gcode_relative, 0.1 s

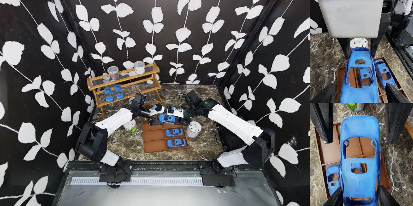R 234 -59 195, 13 52 -84, 99 -12 8, 49. L 242 22 204, -7 -92 -39, -99 12 -11, 73. Camera -158 75 873, 61 0 -79, 1 -100 1

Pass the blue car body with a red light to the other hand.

T1 G91 G1 X0.0 Y0.0 Z0.0 A0.0 B0.0 C0.0 S8.1
T2 G91 G1 X0.0 Y0.0 Z0.0 A0.0 B0.0 C0.0 S33.2
